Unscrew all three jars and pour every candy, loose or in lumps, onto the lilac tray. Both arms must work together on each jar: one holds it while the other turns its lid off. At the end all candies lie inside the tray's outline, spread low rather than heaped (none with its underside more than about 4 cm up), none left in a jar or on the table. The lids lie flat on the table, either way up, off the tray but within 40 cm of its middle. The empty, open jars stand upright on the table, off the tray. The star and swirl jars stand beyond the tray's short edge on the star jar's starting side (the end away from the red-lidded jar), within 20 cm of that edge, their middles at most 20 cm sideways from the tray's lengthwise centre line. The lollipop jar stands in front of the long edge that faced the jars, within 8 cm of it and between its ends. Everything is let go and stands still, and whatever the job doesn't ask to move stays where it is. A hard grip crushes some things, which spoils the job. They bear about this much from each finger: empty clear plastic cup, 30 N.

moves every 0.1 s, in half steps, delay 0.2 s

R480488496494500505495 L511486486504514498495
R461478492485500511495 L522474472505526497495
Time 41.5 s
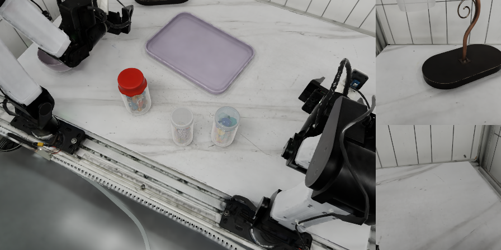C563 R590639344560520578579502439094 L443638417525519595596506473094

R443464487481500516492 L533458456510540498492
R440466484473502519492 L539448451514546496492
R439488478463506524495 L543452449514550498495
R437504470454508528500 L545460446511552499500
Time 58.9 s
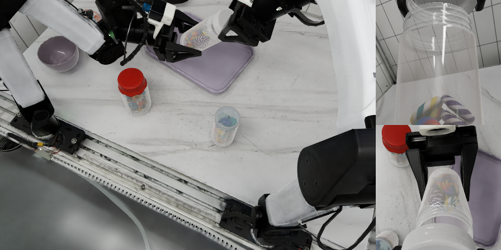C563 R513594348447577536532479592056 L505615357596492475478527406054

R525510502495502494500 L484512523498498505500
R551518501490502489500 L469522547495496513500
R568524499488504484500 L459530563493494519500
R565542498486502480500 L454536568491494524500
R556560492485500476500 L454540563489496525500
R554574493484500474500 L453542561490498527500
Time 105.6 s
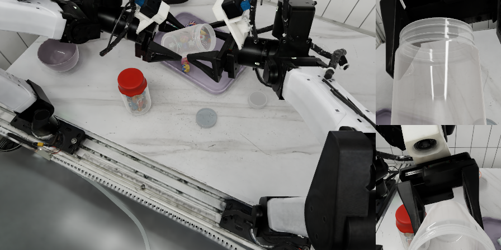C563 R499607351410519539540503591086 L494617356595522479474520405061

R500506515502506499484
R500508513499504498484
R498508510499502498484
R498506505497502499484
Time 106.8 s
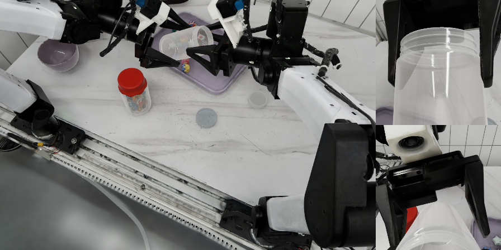C563 R498609353412521542543502590062 L494617356595523479474519405089

R547502469490504474490 L431496499501506513500
R552528456487504467490 L431514488500508524500
R543532456487504471490 L446518488498508525500
R544544453486504469490 L458516482500508529500
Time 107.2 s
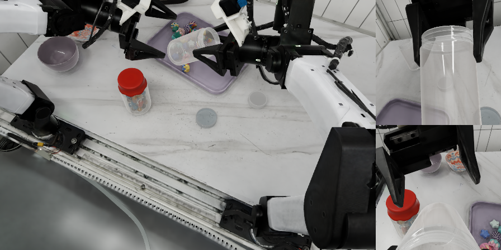C563 R504611351416534542546504589062 L484614359595526482477521405093

R546548452485504467490 L467524476499508536500
R544538457488504470490 L472526478499506536500
R550538455488504468490 L473528480502504539500
R553540453487504467490 L472534478503504545500
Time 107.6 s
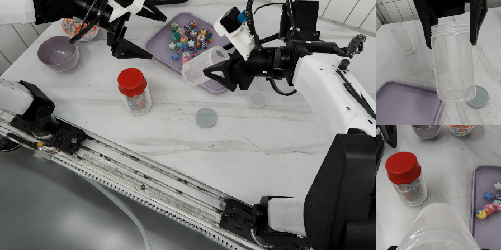C563 R509620346423549540549506587062 L479614359591536482473520406093

R549534458489502472490 L475530479503502540500
R553534453488502468490 L472532482502502543500
R558538449487504467490 L470540483501500546500
R552532451487504471490 L473534484501500541500
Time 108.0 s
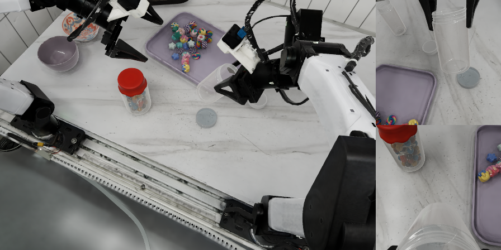C563 R516628341433564537551505586062 L477615357584552483469520407093

R555538448486504469490 L473534484502500543500
R557548443480504467490 L468532484503500545500
R550544446482504471490 L472528487503500540500
R545552450482504471490 L469530486503500545500
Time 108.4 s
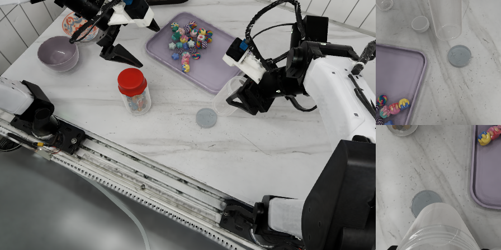C563 R524634336445577533554502584062 L474618355573567485466516407093

R541560455482504471490 L466532485505500548500
R531550463485504478490 L470526487503500540500
R521548475491504485490 L465526487503498545500
R514544487495502489490 L463526486503496545500
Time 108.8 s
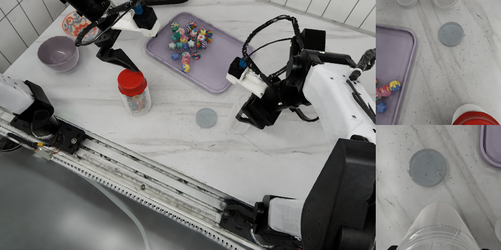C563 R530643330459587526556502583062 L472620353559580488462514408093

R507538492497502493490 L469524486501498539500
R503522497 L465526486503496545500
R502518495 L460526485504494551500
R503518492 L468520488503496540500
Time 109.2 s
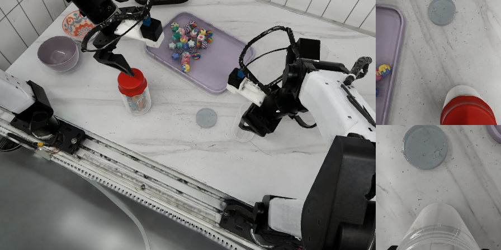C563 R532648328465590524557500582062 L469623351545589491459511409093

R503518492 L464520490503494540500
R505518491 L460520490503494540500
R504518489 L465518487503494540500
R504518489 L465518487501494541500
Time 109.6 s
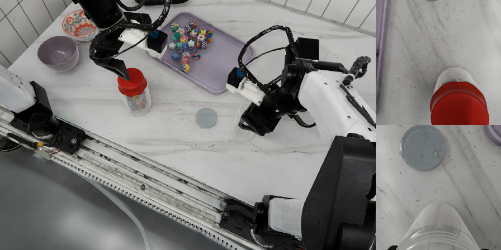C563 R532648329465590525557500582062 L466625350528596495458508410093

R504518489 L464516488503494540500
R504518489 L464514488503494540500
R504518489 L464512490502494537500
R504518489 L468508493499494527500
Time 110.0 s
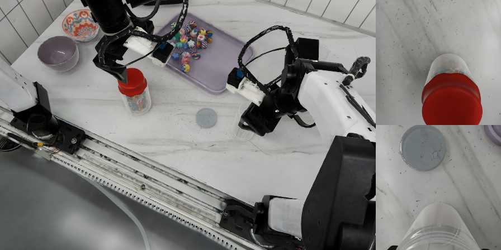C563 R532648329465590525557500582062 L465627349514599499457505410093

R504518489 L473506495499496521500
R504518489 L477504493498496514500
R504518489 L481502493497498512500
R504518489 L483502492496498511500
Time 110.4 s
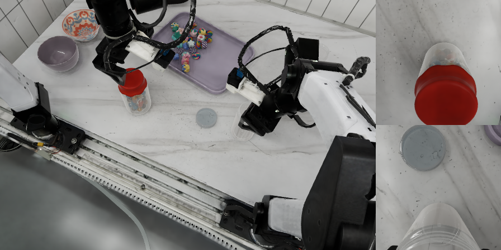C563 R532648329465590525557500582062 L463628349505600501458503409093

R504518489 L486502493498500510500
R504518489 L491502495499500507500
R504518489 L495502498
R504518489
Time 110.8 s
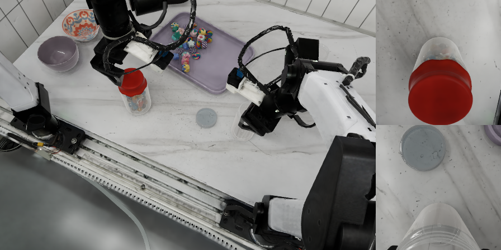C563 R532648329465590525557500582062 L461628348501600500459500409093

R504518489
R504518489
R504518489
R504518489
R502510495496502500527 L501526502
R500500500496502500527 L499554503
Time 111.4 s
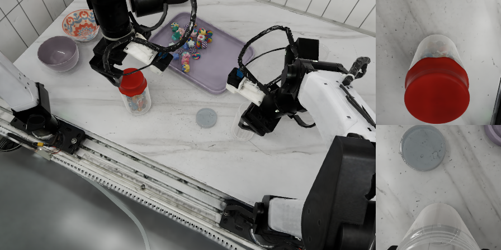C563 R532648329465590525557500582062 L461628348500600500459500409093

R500496500496502502517 L498566501
R496488502 L503558501
R498454501502500504506 L511536504501500493500
R500424500502500504506 L511526506501500493500
